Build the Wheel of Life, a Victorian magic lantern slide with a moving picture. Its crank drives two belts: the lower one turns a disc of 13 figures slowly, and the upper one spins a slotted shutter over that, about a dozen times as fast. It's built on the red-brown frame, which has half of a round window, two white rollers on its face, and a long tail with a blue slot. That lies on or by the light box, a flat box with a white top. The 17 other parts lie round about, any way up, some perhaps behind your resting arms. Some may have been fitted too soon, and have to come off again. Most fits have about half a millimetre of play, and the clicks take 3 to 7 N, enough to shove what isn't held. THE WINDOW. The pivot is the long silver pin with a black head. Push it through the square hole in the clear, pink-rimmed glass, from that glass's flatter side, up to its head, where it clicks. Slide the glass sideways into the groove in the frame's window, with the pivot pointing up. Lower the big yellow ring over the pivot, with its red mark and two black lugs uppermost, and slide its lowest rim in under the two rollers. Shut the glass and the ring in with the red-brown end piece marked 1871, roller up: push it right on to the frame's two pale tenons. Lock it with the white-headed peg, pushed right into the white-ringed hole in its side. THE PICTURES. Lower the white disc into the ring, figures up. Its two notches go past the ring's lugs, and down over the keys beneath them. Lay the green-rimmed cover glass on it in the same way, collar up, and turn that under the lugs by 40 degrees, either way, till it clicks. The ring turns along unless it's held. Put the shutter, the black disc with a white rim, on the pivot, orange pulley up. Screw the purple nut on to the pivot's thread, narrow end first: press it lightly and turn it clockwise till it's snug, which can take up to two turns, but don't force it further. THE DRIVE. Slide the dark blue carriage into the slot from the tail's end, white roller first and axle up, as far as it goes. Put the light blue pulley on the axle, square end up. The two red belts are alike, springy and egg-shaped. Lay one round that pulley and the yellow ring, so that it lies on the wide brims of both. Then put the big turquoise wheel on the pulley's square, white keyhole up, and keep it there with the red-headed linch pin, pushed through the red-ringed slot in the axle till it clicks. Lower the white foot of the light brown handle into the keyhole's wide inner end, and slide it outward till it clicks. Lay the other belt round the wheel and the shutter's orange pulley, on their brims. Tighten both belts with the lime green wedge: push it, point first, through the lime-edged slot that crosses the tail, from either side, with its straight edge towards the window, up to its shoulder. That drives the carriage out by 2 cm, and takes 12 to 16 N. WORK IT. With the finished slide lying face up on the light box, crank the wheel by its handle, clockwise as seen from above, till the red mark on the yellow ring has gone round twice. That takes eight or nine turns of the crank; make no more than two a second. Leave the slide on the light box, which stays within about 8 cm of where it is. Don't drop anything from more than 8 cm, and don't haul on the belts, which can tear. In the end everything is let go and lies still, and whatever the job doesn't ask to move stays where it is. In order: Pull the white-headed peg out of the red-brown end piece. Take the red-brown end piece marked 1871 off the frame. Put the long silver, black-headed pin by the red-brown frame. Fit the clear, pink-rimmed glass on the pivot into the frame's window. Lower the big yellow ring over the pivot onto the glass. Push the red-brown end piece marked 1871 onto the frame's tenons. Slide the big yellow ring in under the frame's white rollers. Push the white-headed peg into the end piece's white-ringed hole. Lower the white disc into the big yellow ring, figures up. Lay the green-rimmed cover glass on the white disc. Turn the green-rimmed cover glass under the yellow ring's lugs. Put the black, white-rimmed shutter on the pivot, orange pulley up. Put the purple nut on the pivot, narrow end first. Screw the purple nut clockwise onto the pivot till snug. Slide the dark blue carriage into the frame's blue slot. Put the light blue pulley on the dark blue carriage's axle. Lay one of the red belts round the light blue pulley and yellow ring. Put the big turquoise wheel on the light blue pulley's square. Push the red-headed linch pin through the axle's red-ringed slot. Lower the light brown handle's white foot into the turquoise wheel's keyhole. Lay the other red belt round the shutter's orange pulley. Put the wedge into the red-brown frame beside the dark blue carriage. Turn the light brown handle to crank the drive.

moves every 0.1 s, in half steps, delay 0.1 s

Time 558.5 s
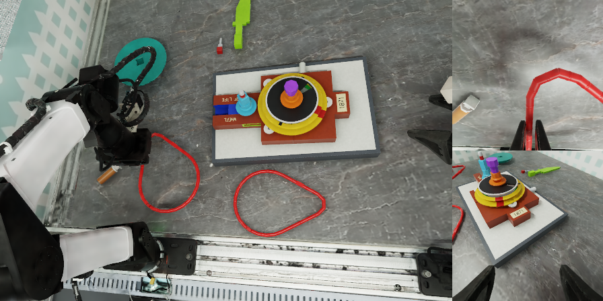C569 R558652312429547552559500581071 L426663305499600496600501498006

L591400508498446502495
L597408513500444502495
L591428512500446500495
L583444510498448500495
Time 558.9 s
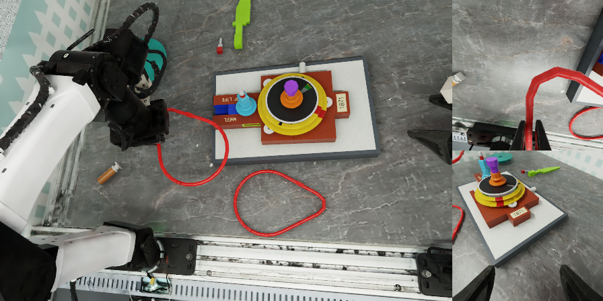C569 R558652312429547552559500581071 L442648310499600500598501518006

L562460504496454500495
L563462506496456500495
L567462509498456500495
L557468506498464500495
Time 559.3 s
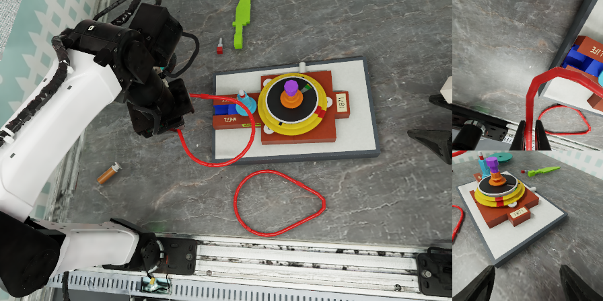C569 R558652312429547552559500581071 L453642312499600499593501537006

L559470508500462500495
L563470508498458500495
L575470513500454500495
L579472515500452500495
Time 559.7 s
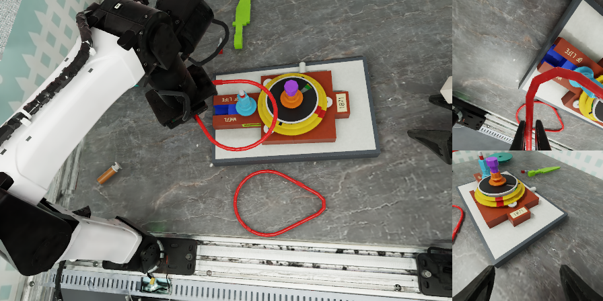C569 R558652312429547552559500581071 L464638315500600500585500553006

L573482511498450500495
L569488509498450500495
L544494503498462500495
L538500499498466500495
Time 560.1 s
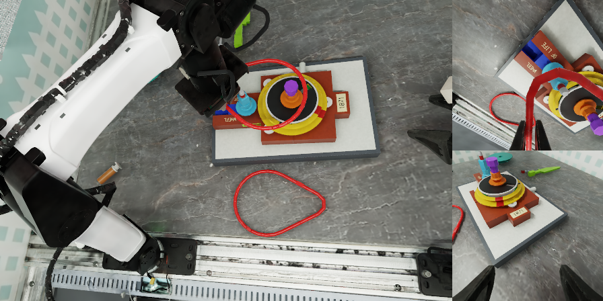C569 R558652312429547552559500581071 L476637318500600501572499569006

L534502500498470500495
L540502503500472500495
L534502502500480500495
L526504500500482500495
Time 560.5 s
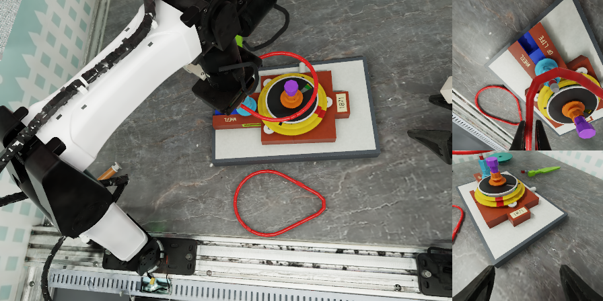C569 R558652312429547552559500581071 L481638318500600500562500578006

L522504502500484500495
L522506504500486500495
L524506504500490500495
L524506504502490500495
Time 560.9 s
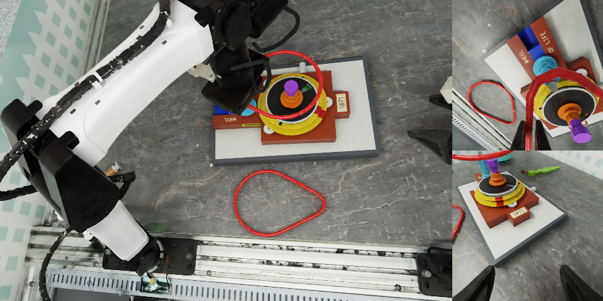C569 R558652312429547552559500581071 L483640319499600499556501583006

L522504502502490498495
L520504503502492498495
L514500503
L512500501
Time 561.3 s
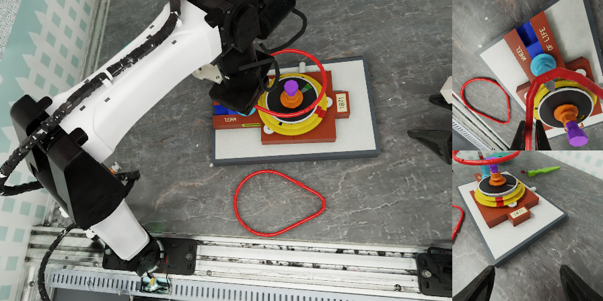C569 R558652312429547552559500581071 L485641319499600500552501586006

L510498499
L510496499
L510496499
L510496497
